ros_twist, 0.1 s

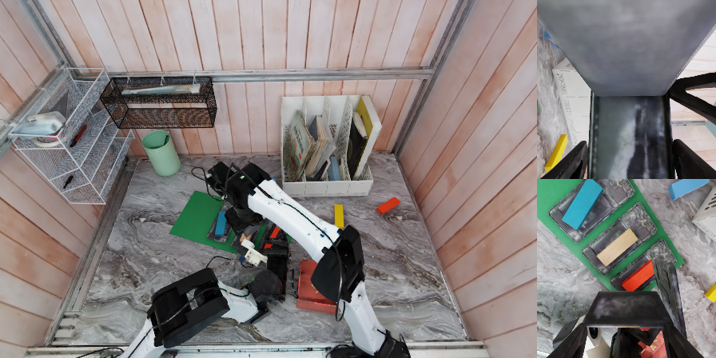R 345 -30 192, 26 -5 -96, 45 -88 17, 65. L 330 -107 154, 97 -19 15, -13 13 98, 75. Camera -77 -55 889, 63 -4 -78, -9 -100 -2

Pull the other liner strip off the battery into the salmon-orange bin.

right_twist: {linear: {x: 0.004, y: -0.002, z: -0.012}, angular: {x: 0.00, y: 0.00, z: 0.00}}
right_gripper: {position: 0.067}
left_twist: {linear: {x: 0.000, y: 0.000, z: 0.000}, angular: {x: 0.00, y: 0.00, z: 0.00}}
left_gripper: {position: 0.058}
